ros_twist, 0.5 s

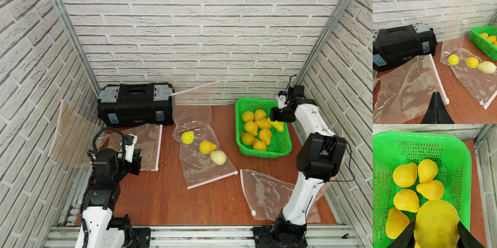R 508 -399 151, 49 -4 -87, -7 -100 0, 52. L 266 252 228, 86 -31 -41, -34 -94 -1, 0. Camera -127 67 883, 63 -1 -78, -1 -100 0

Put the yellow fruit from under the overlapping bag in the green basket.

right_twist: {linear: {x: 0.006, y: 0.004, z: -0.045}, angular: {x: 0.00, y: -0.02, z: 0.00}}
right_gripper: {position: 0.048}
left_twist: {linear: {x: 0.000, y: 0.000, z: 0.000}, angular: {x: 0.00, y: 0.00, z: 0.00}}
left_gripper: {position: 0.000}
